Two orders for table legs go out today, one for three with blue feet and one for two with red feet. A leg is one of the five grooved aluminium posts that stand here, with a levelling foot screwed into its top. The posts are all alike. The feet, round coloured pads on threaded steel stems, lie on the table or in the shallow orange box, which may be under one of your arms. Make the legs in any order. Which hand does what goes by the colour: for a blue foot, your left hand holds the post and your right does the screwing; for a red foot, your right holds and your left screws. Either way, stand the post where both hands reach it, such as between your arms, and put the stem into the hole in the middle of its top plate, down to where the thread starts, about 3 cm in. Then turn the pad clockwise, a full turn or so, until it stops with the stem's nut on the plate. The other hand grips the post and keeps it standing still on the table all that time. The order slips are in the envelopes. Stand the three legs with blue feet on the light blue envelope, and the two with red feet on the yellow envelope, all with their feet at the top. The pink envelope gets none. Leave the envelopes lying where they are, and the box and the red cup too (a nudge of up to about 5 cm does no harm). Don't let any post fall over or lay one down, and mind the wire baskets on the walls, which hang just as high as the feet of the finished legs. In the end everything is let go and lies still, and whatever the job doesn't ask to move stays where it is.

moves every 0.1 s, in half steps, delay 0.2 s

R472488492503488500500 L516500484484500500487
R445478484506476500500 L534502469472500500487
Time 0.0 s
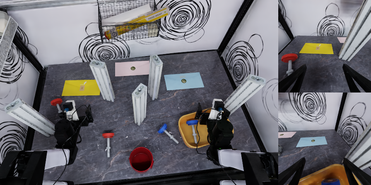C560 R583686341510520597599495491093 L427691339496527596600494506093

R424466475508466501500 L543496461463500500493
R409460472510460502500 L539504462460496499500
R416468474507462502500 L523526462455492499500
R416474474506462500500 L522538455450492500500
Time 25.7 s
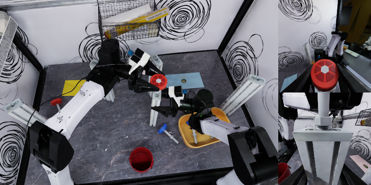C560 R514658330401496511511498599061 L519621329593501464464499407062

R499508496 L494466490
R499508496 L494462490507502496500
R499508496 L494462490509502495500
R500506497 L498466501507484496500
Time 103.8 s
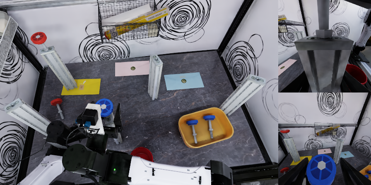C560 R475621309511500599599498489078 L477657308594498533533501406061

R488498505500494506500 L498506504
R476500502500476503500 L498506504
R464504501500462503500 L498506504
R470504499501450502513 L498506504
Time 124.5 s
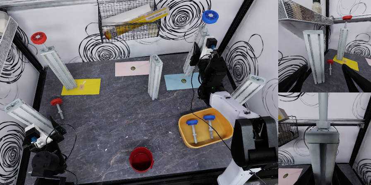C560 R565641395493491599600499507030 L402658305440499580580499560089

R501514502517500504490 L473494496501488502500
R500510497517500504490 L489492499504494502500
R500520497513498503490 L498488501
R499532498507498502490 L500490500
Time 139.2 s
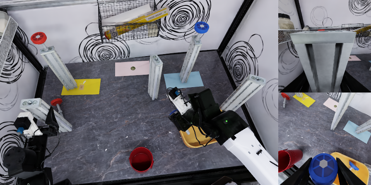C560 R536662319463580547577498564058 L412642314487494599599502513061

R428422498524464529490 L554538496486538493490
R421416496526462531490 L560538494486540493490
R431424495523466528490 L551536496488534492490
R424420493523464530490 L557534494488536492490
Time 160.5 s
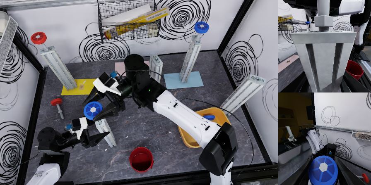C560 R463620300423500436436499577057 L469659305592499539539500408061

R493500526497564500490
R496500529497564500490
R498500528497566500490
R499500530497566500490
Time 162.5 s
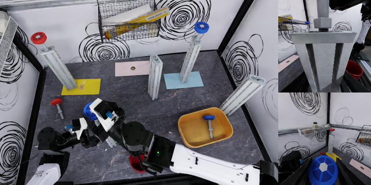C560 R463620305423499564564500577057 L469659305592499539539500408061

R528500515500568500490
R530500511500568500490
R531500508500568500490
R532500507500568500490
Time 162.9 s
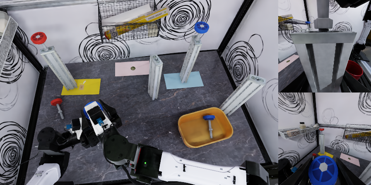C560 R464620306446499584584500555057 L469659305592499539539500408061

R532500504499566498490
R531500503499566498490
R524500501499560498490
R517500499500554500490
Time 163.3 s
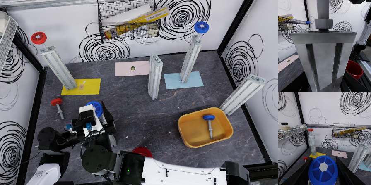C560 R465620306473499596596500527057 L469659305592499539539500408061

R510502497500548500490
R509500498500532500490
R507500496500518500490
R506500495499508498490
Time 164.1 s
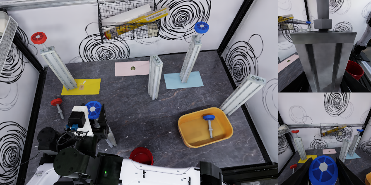C560 R465620307503499600600500497057 L469659305592499540540499408061

R503500495
R503500495
R503500495
R502500496
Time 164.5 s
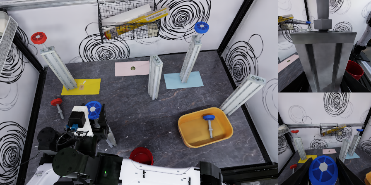C560 R466620307503500600600500497057 L469659305592499540540499408061

R503500497
R503500497
hold
hold
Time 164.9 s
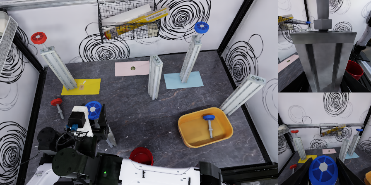C560 R466620307504500600600500496057 L469659305592499539539500408061

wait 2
R502494499
R502488499
R500488500500500500523
R500490500500500500523
R500490500500498500518
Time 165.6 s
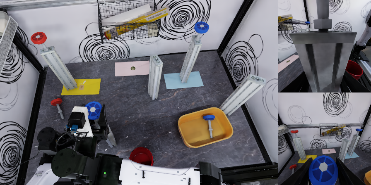C560 R466620306505500600600500495059 L469659305592499539539500408061

R497492505
R498492510501496507500
R496490508501496507500
R485490507501480507500
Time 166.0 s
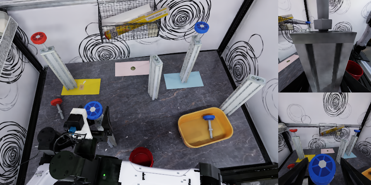C560 R466620305506500600600496494079 L469659305592499539539500408061

R473492505501464507500
R474494501500450506513
R485482497501444507513
R493468495500440513508
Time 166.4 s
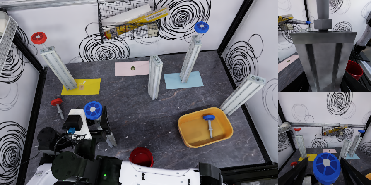C560 R463622305497500600600495503082 L469659305592499539539500408061

R493468495500438513500
R492470494500438513500
R491474492502438512500
R489474491502436512500
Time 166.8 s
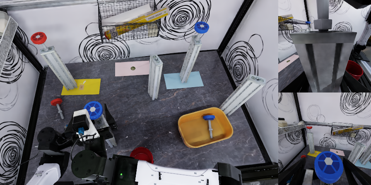C560 R463623304471502596595495529091 L469659305592499539539500408061

R490476488502436512500
R491472484502436512500
R493472480502434512500
R494470477503434510500
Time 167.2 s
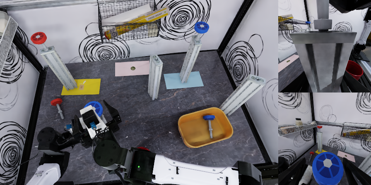C560 R462623305446503584584496554091 L469659305592499539539500408061

R495472475503434510500
R495472473503434510500
R497476469503432510500
R499474467503432510500
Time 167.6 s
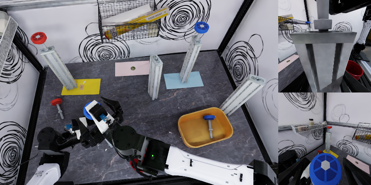C560 R462623305425504566566498575091 L469659305592499539539500408061

R500474463503432510500
R503472461503430510500
R506472458503430510500
R508472460505430509500
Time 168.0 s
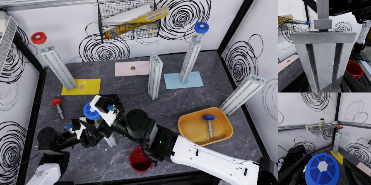C560 R461624305409504542542500591091 L469659305592499539539500408061

R506474461505432509500
R502474462505432509500
R502480465505432509500
R506484466505432506500
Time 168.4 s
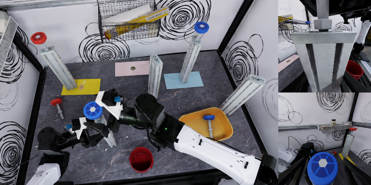C560 R463623304401503515515501599091 L469659305592499539539500408061

R510484468505432506500
R513484468505432506500
R516488469504432505500
R518494472503432503500
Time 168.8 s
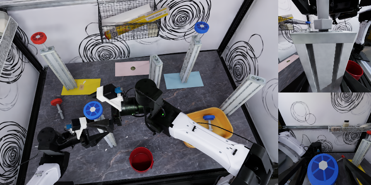C560 R462622303401501485485501599091 L469659305592499539539500408061

R519496473501434502500
R516500482500440500500
R514502488499446498500
R512504495500452497500
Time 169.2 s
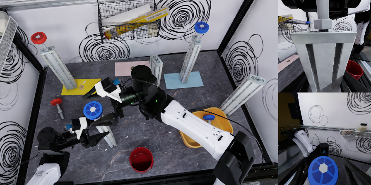C560 R462620301410499457457498590091 L469659305592499539539500408061

R513506497496466495500
R515506496496478495500
R516508494496486495500
R512504498497492497500
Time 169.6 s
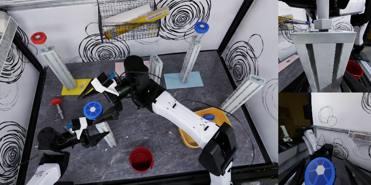C560 R461620301420499440440497580091 L469659305592499539539500408061

R510504502497494497500
R508504504497496497500
R507506505
R503504503
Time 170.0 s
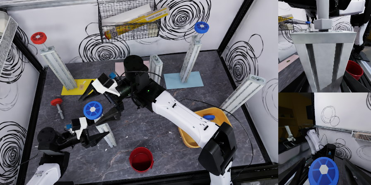C560 R462620300423499437437497577091 L469659305592499539539500408061

hold
hold
hold
hold
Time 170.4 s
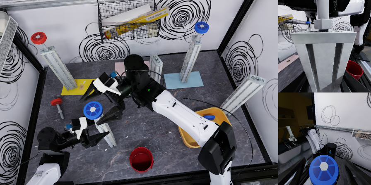C560 R463621301423499436436499577091 L469659305592499539539500408061

R500500500500500500460
R500500500500500500460
R500500500500500500465
R500500500500500500481
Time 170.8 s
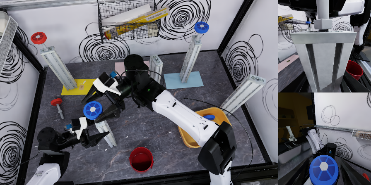C560 R463621301423500436436499577074 L469659305592499539539500408061

R500500500500500500482
R500500500500500500482
R495500509500516500490
R488500520500534500490
R491500521498548501490
R492500522498560501490
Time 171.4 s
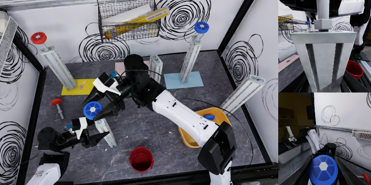C560 R463621301423500437437499577058 L469659305592499539539500408061

R495500525498566501490
R496500527498566501490
R498500525498566501490
R501500526498566501490
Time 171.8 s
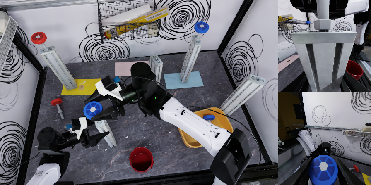C560 R463621302410499457457499590058 L469659305592499539539500408061

R502500527498568501490
R506500529498568501490
R509500532498570501490
R510500531498570501490
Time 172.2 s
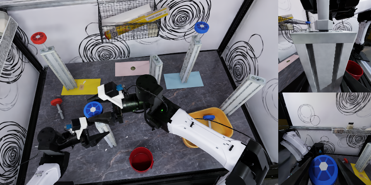C560 R462621302401499483483499599058 L469659305592499539539500408061

R512500529498572501490
R514500530498572501490
R516498528498572501490
R518500527498570501490
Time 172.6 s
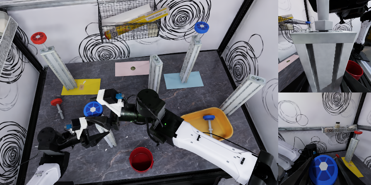C560 R462621303401499512512500599058 L469659305592499539539500408061

R521500525500568503490
R521500522500564503490
R521500516500560503490
R520500515500554503490
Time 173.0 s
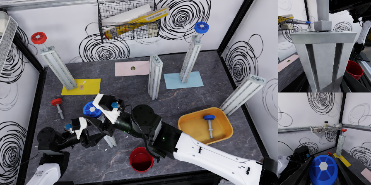C560 R462621304407500536536499593058 L469659305592499540540499408061

R522500513500550503490
R520500515500548503490
R520500515500548503490
R520500515498548501490 L500502503
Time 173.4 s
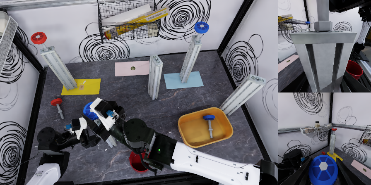C560 R463621305419500559559499581058 L469659305592499539539500408061

R520500515498548501490 L500502503
R522500513498546501490 L500504503
R520500512498546501490 L500504503
R522500510500546503490 L500504503
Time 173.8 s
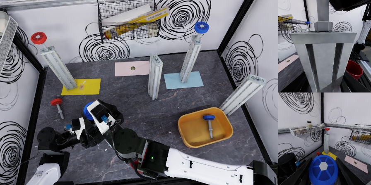C560 R463621305432500573573499568058 L469659305592499539539500408061

R522500510500546503490 L500504503
R522500508500546503490 L500504503
R522500508500546503490 L500504503
R500500500500500500490 L500504503
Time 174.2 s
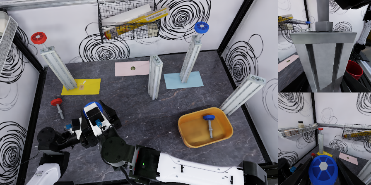C560 R464621306447500585585499553058 L469659305592499539539499408061

R500500500500500500490 L500504503
L501504504
R500500494 L500504503
R502500496 L500504503
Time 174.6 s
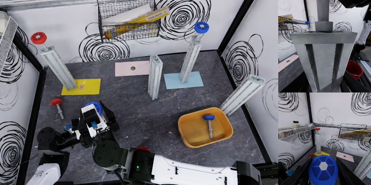C560 R463621306453500588588498547058 L469659305592499539539499408061

L501494502504498502490
L500486500510500502490
R500496497500498500535 L500482500513500503490
R502492499500500500535 L502478499515500503490
R502492499500500500526 L501478502515500503530
R504490499 L501478502515500503530
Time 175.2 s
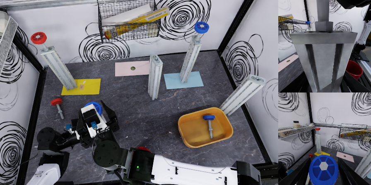C560 R463621306452500588588498548066 L469659305592499539539499408061

R506486500 L501476502517500501523
R506486500 L501470502520500502500
R506484500 L501468502521500500500
R506484500500502506500 L501466502523500502500
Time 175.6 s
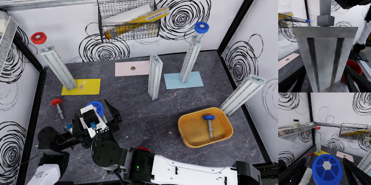C560 R463622305452501588588496548091 L469661305592501539539497408089

R519490479501502507500 L501466502521500500500
R531496456500502506500 L501468502518500500500
R536520441501504507500 L482472494517494501500
R538536439502508509500 L463478487511488501500
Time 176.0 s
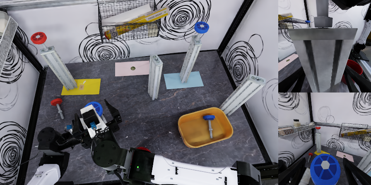C560 R463623305452501587587496548091 L469660304592500539539500408089

R537546454502514512500 L452486483506482500500
R533556467502516512500 L448506478497478500500
R532558473502518512500 L448524476487476497500
R531562474502518512500 L447530477482474497500
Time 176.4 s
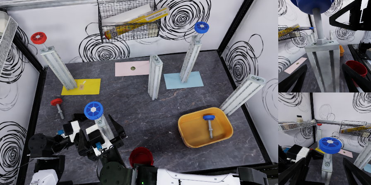C560 R467631295452502588588495548091 L464653303588495546547513412089

R525572477502516512477 L439532483479472494500
R517582480502514509477 L434536490474470491500
R512572487501512507487 L442540496473476489500
R510558494501510507500 L449540501473482486500
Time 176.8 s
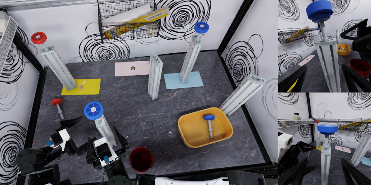C560 R470639290456499590590498544082 L455652300581494559559517421089

R510544499501508507500 L456536503474488485500
R508542501501506504500 L460534505477490485500
R506542500 L467526504481494487500
R506534500 L482522500487498490500
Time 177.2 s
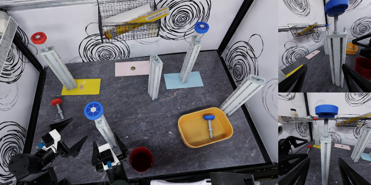C560 R471650289460498592592500540069 L444655301570497572571511431089

R506530500 L483518499488498492500
R504528502 L485518497489498493500
R504532502 L482520500488496492500
R505534503 L481520503488496492500
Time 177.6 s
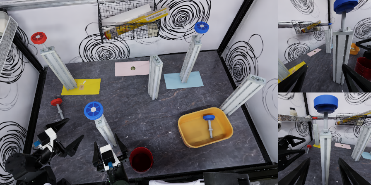C560 R471653289461497592592501539069 L441656301567498574574507433089

R505536503 L481518503491496492500
R505534503 L480516501491494492500
R505530503 L486512499492496494500
R505526503 L493510498493498495500
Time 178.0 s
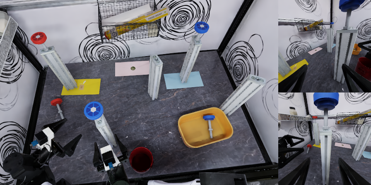C560 R471655289461497592592501539069 L438658302565499576576504435089

R506522500 L497510497493500495500
R506520500 L497508497495502494500
R506522500 L497506497496502495500
R507522502 L499506498496500495500
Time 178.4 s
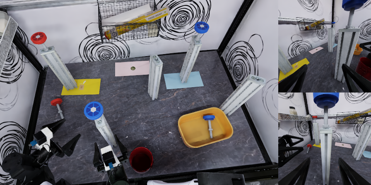C560 R470656289461497592592502539069 L436659302564500577577503436089

R504520502 L500508497495500494500
R504510502 L500508497495500494500
L500510497495500494500
L500506500
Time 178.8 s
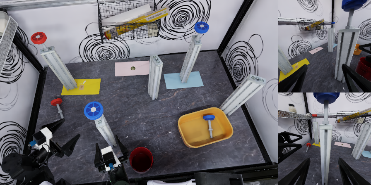C560 R471658289461498592592500539069 L436658302564499577577503436089

hold
hold
hold
R491496526500502503500
